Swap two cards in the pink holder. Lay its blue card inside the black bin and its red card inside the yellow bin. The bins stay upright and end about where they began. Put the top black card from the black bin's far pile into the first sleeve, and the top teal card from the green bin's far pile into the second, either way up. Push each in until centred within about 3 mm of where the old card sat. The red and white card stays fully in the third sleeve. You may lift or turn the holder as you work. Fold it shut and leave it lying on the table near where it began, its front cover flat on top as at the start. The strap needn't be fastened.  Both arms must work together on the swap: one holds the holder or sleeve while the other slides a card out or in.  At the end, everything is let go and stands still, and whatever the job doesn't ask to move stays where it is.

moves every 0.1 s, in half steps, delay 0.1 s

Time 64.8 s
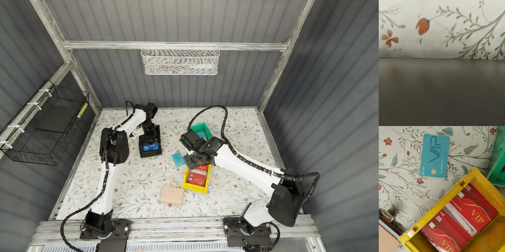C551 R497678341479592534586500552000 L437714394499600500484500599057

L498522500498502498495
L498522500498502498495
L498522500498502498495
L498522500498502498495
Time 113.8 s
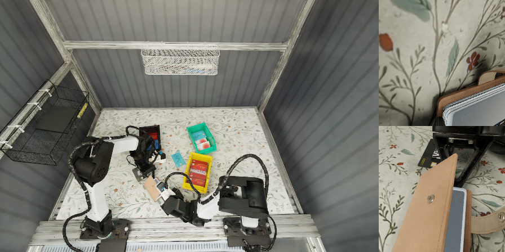C551 R461707314437550560568498573000 L448718335534586462555449433000

R486490503
R488490503
R492494502
hold
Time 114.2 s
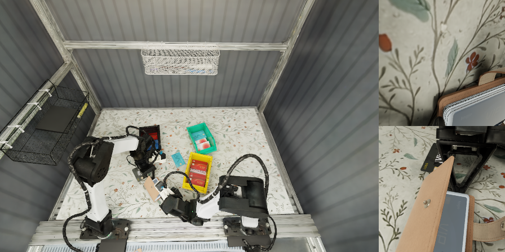C551 R459706315436549559567499574000 L448717335534586462555449433000

hold
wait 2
L489486513
L478472529
L468448538
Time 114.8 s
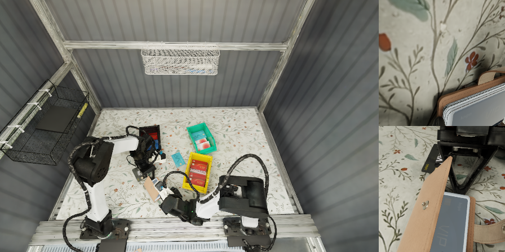C551 R459705315436549559567499574000 L447717335534586462555449434000

L459432546
L458438532
R486492491500496498500 L463452512498490504514
R475482485498492498500 L468466496496478506509
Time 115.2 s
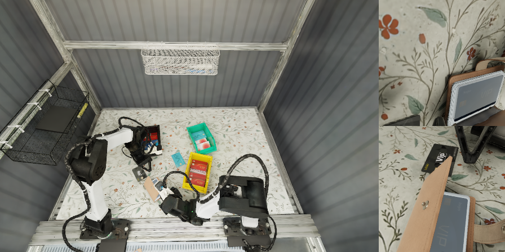C551 R459706315436549559567499574000 L443708343537586464556449435001

R460478472498492498500 L472474492496464506506
R454480461498494498500 L476480493496454508500
R453494451 L480488495496448506500
R457512451 L486490503498444506500
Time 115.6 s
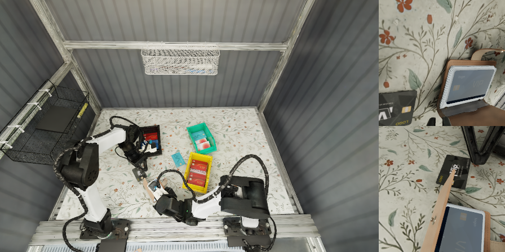C551 R451700312433548556564500577000 L439703341540586469567450445008

R464536460498504492500 L488492507500442504500
R468556462499506490500 L487492511500440504500
R472564466501506490500 L485494511502440504500
R474564468500506494500 L485494511502440504500
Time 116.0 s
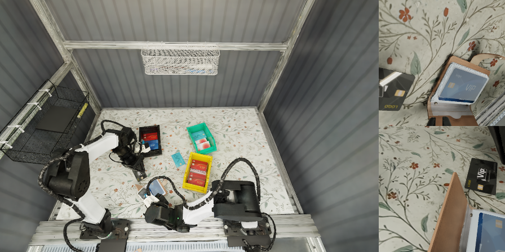C551 R443702304432549554563500578000 L437701339544587479581451466008

R477568475500508496500 L485494513502440504500
R481568479500508498500 L485492515502442504500
R489550485502506500500 L487496517502456502500
R496530494502506502500 L485498517502456504500
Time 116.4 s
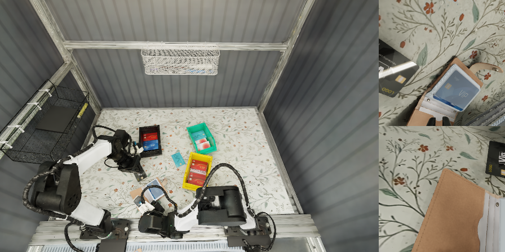C551 R439711300434552555563498578000 L435699337547588491587453490008

R500512498502506504500 L483498515502452506500
R498508498502506504500 L479496511502446506500
R500510498 L477494513504442508500
R500510498 L473494515502440508500
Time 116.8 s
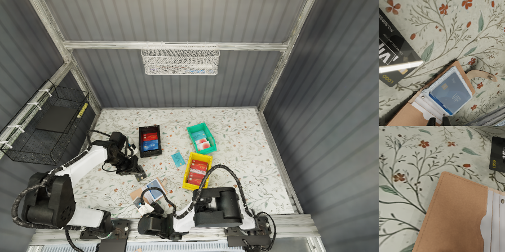C551 R438712300434551555564498577000 L434697336547588500588453509008

R502512498 L473496517501438510500
R504510500 L473498517501440510500
R502504500 L473498517501442510500
L477500519501452510500
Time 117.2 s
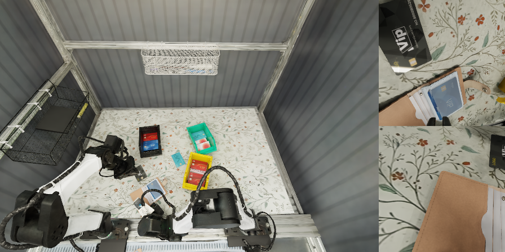C551 R438713300435550557565498576000 L431696334543589512583455534008

L477500517501454510500
L477500515501454510500
L477500515503458510500
L481500517504470508500
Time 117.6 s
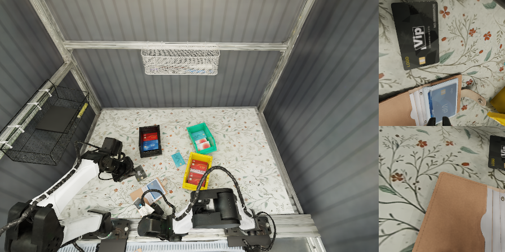C551 R438713300435550557565498576000 L429695334538590519575458551008

L485504519504482508500
L487506519504490508500
L489506519506494506500
L489506517506494506500
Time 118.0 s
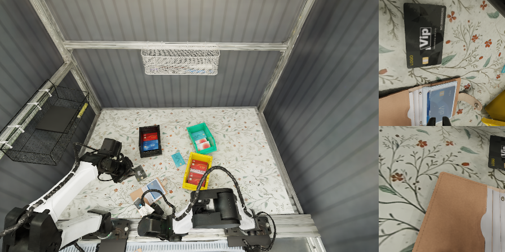C551 R438713300435550557565498576000 L429694333536591522571459557008

L491506516504496506500
L493504512
L498502508
L500498504
